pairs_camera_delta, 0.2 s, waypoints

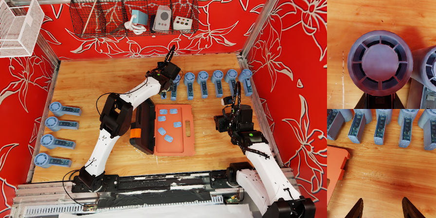R 268 37 865, -15 -28 95, 98 -18 10, 54. L -7 -127 1014, -5 -10 99, 99 -12 4, 30. Camera 888, 0 -47 -88

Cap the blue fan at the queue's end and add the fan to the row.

R: position x=+0 y=+1 z=+1 rotation rx=+0.1 ry=+0.0 rz=+0.1 grip=+1 | L: position x=+2 y=+6 z=+15 rotation rx=+0.4 ry=+0.1 rz=-0.4 grip=-30
